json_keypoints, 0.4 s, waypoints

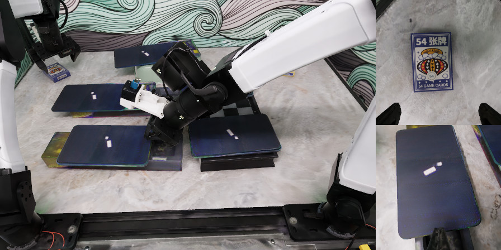R 183 72 87, 17 66 -73, 97 -25 0, 0. L 546 401 64, 32 23 -92, 66 -75 4, 90. Camera -218 -13 508, 71 -1 -70, -3 -100 -2
{"right": {"points": [163.0, -6.9, 174.8, 173.2, 74.6, 86.8, 192.6, 69.7, 86.7]}, "left": {"points": [507.0, 372.5, 174.0, 582.2, 359.3, 66.3, 509.6, 442.1, 61.8]}}

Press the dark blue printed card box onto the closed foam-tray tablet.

{"right": {"points": [163.0, -6.6, 175.2, 173.2, 74.8, 87.0, 192.6, 69.8, 86.9]}, "left": {"points": [527.5, 394.2, 178.1, 607.9, 396.0, 73.3, 531.2, 475.3, 73.9]}}
